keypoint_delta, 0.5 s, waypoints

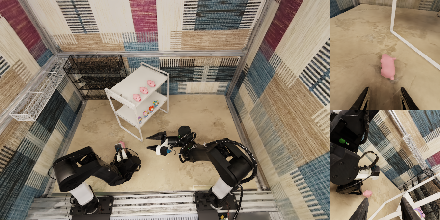R -88 693 349, -100 0 -5, -3 -76 65, 47. L -263 870 377, -31 41 85, 93 -3 36, 42. Camera 898, -1 78 63, 100 1 0

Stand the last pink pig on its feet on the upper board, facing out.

R500501500500500499500501500 L499507538490503499485503488
